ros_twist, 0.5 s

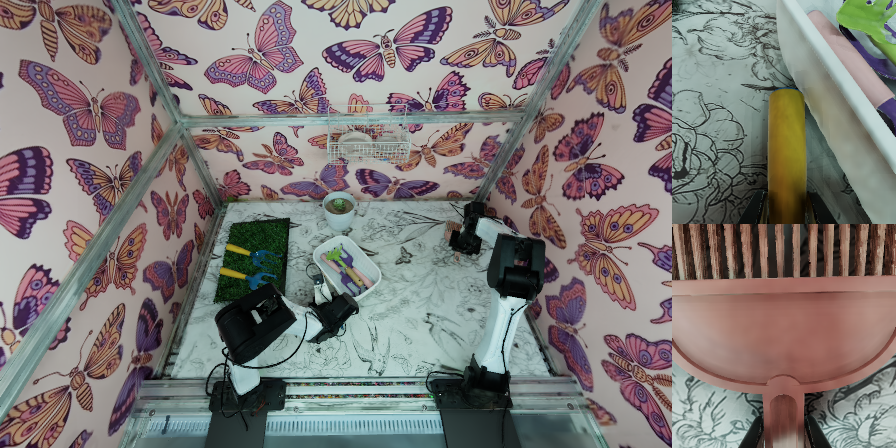R 473 -407 14, 25 -10 -96, -39 -92 0, 20. L 294 102 18, 80 10 -59, 21 -97 11, 20. Camera -121 56 905, 63 1 -77, -1 -100 -1

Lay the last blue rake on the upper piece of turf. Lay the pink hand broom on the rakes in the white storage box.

right_twist: {linear: {x: -0.001, y: 0.008, z: 0.060}, angular: {x: 0.00, y: -0.02, z: 0.07}}
right_gripper: {position: 0.000}
left_twist: {linear: {x: -0.013, y: 0.019, z: 0.042}, angular: {x: 0.00, y: 0.00, z: 0.04}}
left_gripper: {position: 0.000}
